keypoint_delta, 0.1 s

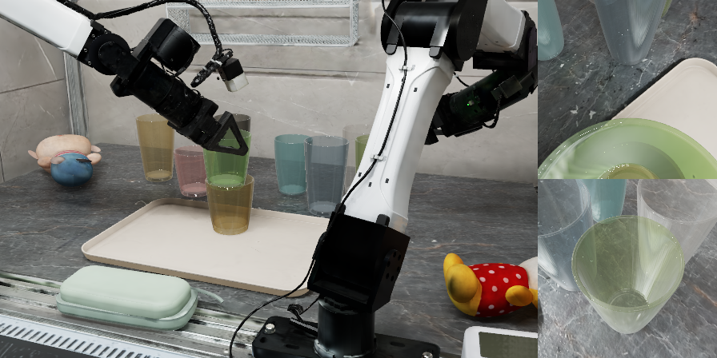R 263 236 976, -54 57 62, 75 -1 66, 91. L -69 243 938, 66 65 37, 48 0 -88, 83. Camera 403, 0 31 95, 100 0 0

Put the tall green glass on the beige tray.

R479511519497501495503501502 L502532501484495537522496467
